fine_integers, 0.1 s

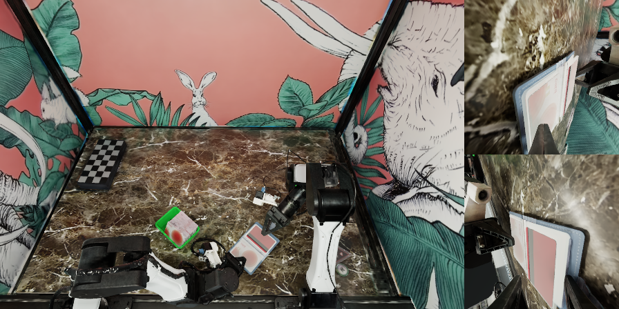R 234 -201 32, -51 61 -60, 44 -42 -79, 44. L 139 -115 20, 61 -59 -53, 38 -36 85, 0. Camera -128 -75 881, 63 -1 -77, 0 -100 1
23396,-20093,3177,-20786,-8392,3386,4410,13934,-11489,2049,19838,8549,4679,0

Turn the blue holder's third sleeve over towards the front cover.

22467,-18358,4547,-20635,-8336,3350,4418,14433,-11591,1358,19940,8552,4704,0
